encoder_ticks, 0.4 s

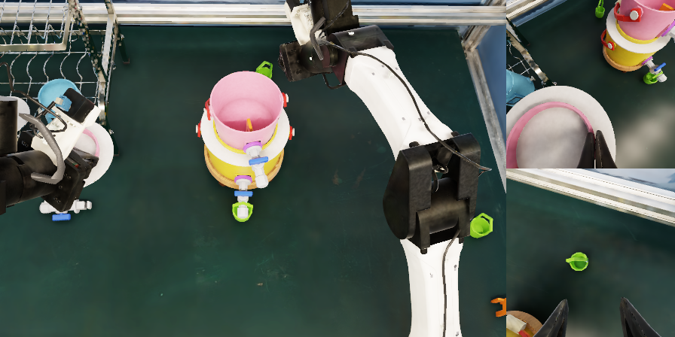R joints 16 136 123 -41 -7 -4, 581 -132 126, 55 27 -79, 37 -93 -5, 51. L joints -8 70 64 -46 20 23, 313 204 229, 53 -41 -74, -61 -79 0, 3. Camera -4 4 866, 43 -6 -90, -3 -100 5
2226,3596,3453,1586,1969,2002,51,1958,2844,2777,1528,2275,2310,3

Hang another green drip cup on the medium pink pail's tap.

2238,3648,3387,1766,1909,1911,52,1873,2958,2920,1516,2234,2259,0
